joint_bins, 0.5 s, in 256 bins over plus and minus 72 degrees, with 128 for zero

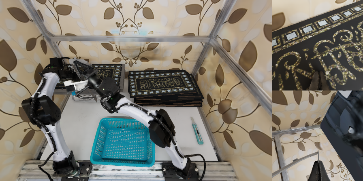R joints 56 126 114 46 0 -91, 351 209 491, 47 68 57, -32 -47 82, 1. L joints 15 127 123 -45 32 30, 574 359 222, 68 -38 -63, -49 -87 0, 0. Camera -56 -58 798, 64 1 -77, 1 -100 -1

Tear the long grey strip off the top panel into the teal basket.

128 128 128 128 128 128 0 128 128 128 128 128 128 0
